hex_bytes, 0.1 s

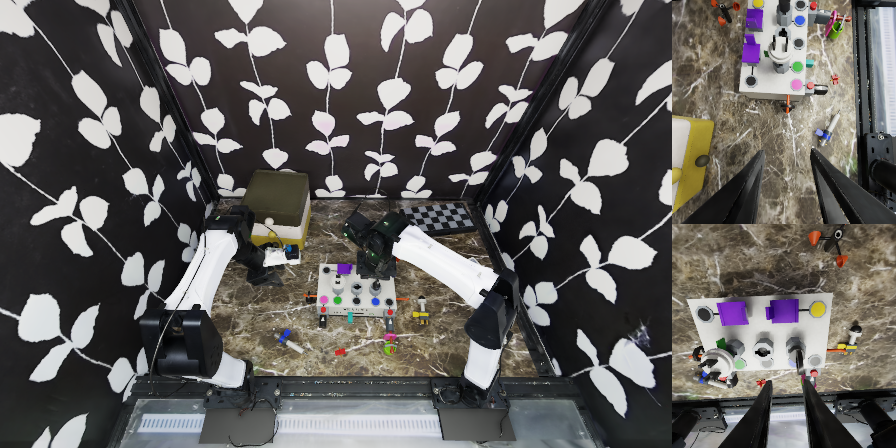R 114 700 385, 2 99 14, 100 -1 -7, 32. L -148 691 378, 50 86 2, 4 0 -100, 50. Camera 886, 1 77 63, 100 -1 0

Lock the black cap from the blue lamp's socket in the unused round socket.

81181D8198007CB7FCA9780080080080080080072D
